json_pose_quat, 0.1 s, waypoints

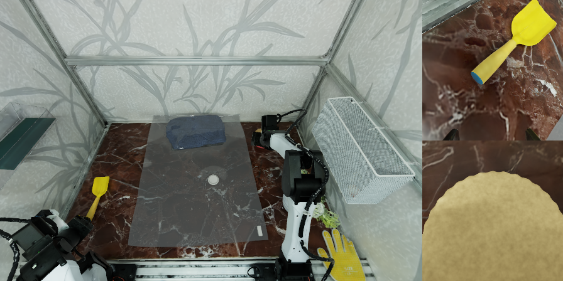R 557 -324 53, 57 -11 -81, -23 -97 -3, 81. L 135 392 113, 58 26 -77, 70 -64 31, 51. Camera -51 -59 800, 64 0 -77, 0 -100 0
{"right": {"position": [0.557, -0.324, 0.053], "rotation": [0.020, 0.946, -0.113, 0.304], "gripper": 0.081}, "left": {"position": [0.135, 0.392, 0.113], "rotation": [0.014, 0.840, 0.423, 0.339], "gripper": 0.051}}

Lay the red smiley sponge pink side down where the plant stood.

{"right": {"position": [0.555, -0.341, 0.025], "rotation": [0.034, 0.949, -0.114, 0.293], "gripper": 0.040}, "left": {"position": [0.096, 0.428, 0.100], "rotation": [0.016, 0.714, 0.658, 0.239], "gripper": 0.050}}
